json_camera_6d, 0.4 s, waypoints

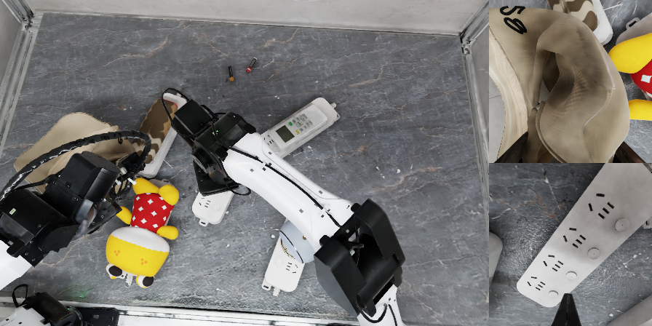R -44 38 792, -6 29 96, 97 -21 13, 0. L -284 45 718, -20 -19 96, 54 80 27, 70. Camera 841, 0 -34 -94
{"right": {"position": [-0.044, 0.038, 0.792], "rotation": [-0.240, -0.933, 0.268, 0.969, -0.213, 0.126], "gripper": 0.000}, "left": {"position": [-0.284, 0.045, 0.718], "rotation": [0.815, -0.577, 0.062, 0.543, 0.796, 0.269], "gripper": 0.070}}

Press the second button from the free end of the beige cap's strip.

{"right": {"position": [-0.041, 0.053, 0.823], "rotation": [-0.242, -0.909, 0.339, 0.970, -0.226, 0.085], "gripper": 0.000}, "left": {"position": [-0.284, 0.045, 0.718], "rotation": [0.814, -0.577, 0.062, 0.543, 0.795, 0.270], "gripper": 0.065}}
